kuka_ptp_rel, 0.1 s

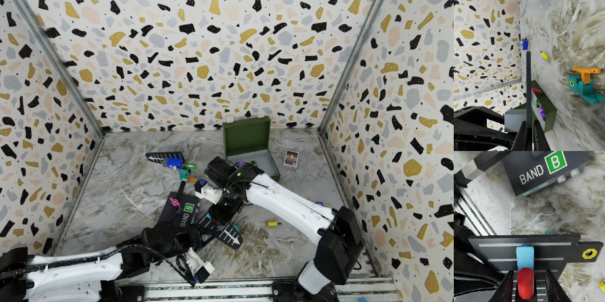R joints 47 92 80 -67 -17 -4, 188 -34 179, -6 33 -94, 78 -57 -25, 34. L joints -64 66 22 22 3 96, 144 -19 163, 36 -86 -36, -5 37 -93, 5. Camera -119 -55 884, 64 -2 -77, -3 -100 0

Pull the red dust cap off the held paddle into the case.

R: PTP_REL {A1 -0.06, A2 -0.02, A3 -0.01, A4 0.02, A5 -0.06, A6 -0.06}
R: GRIP(32.9)
L: GRIP(0.0)
